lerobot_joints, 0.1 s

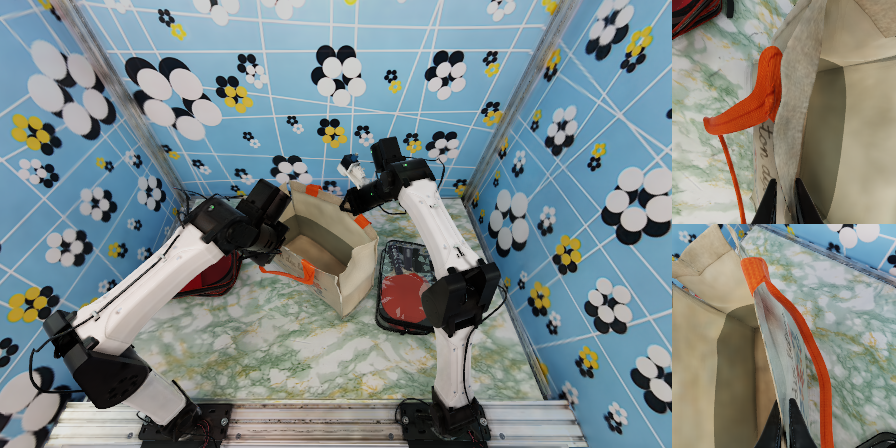R joints 18 121 132 -68 -32 -10, 456 -74 263, 29 63 -72, 65 -68 -34, 6. L joints -37 97 104 -71 -14 -89, 340 98 256, 49 -6 -87, 71 -55 44, 12. Camera -46 -52 798, 64 0 -77, 0 -100 0
{"right_j1.pos": 17.6, "right_j2.pos": 120.6, "right_j3.pos": 131.8, "right_j4.pos": -68.3, "right_j5.pos": -31.6, "right_j6.pos": -10.1, "right_grip.pos": 7, "left_j1.pos": -37.0, "left_j2.pos": 96.7, "left_j3.pos": 104.5, "left_j4.pos": -70.7, "left_j5.pos": -14.4, "left_j6.pos": -89.5, "left_grip.pos": 13}

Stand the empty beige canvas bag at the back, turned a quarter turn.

{"right_j1.pos": 16.9, "right_j2.pos": 120.6, "right_j3.pos": 127.0, "right_j4.pos": -64.9, "right_j5.pos": -34.0, "right_j6.pos": -13.7, "right_grip.pos": 1, "left_j1.pos": -37.9, "left_j2.pos": 95.9, "left_j3.pos": 99.3, "left_j4.pos": -67.5, "left_j5.pos": -16.8, "left_j6.pos": -93.4, "left_grip.pos": 8}
